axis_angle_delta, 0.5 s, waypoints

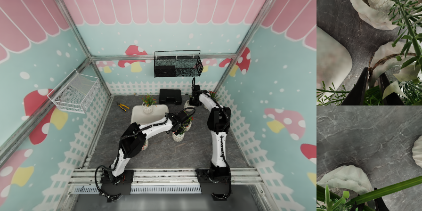R 554 -298 66, 37 -18 -91, -24 -97 9, 14. L 298 -93 70, 28 -21 -94, -80 -60 -10, 13. Camera -56 44 796, 63 0 -77, -1 -100 0

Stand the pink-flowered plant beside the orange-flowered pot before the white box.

right position: -0.5 0.0 5.6; rotation: 0.02 1.00 0.01 1.2; gripper: 0.0
left position: 0.1 0.0 7.1; rotation: 0.88 0.42 0.23 0.3; gripper: 0.0
